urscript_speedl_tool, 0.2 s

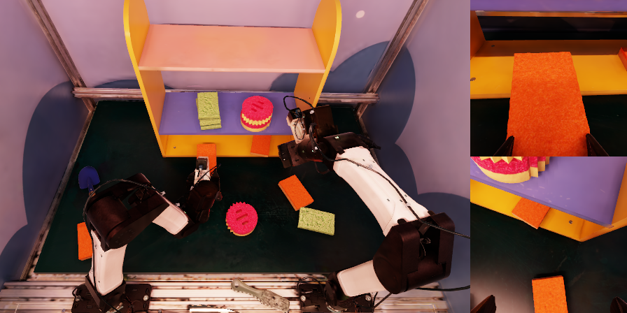R 201 664 485, -13 81 57, 94 -9 34, 95. L -76 791 481, 4 29 96, 100 -2 -4, 56. Camera 857, 2 82 57, 100 -3 0

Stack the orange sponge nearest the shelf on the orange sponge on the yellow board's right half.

speedl(in_tool([-0.079, 0.030, 0.009, 0.11, 0.03, -0.06]), a=5) # right
rq_move(4) # right
speedl(in_tool([-0.019, -0.092, 0.071, 0.15, 0.06, 0.04]), a=5) # left
rq_move(143) # left
